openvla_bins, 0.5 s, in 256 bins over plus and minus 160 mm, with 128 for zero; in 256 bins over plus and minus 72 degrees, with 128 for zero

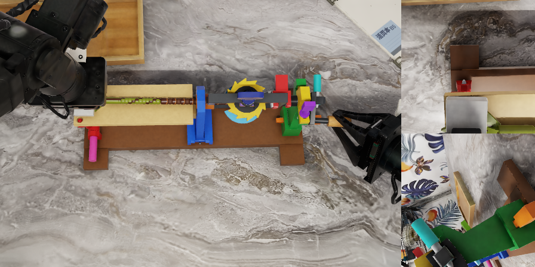R 215 -19 798, -68 -51 53, 0 72 69, 17. L -175 -61 768, 1 9 100, 100 0 -1, 21. Camera 834, 3 -36 -93

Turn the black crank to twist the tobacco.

128 131 126 128 128 128 38 129 128 128 128 128 128 0
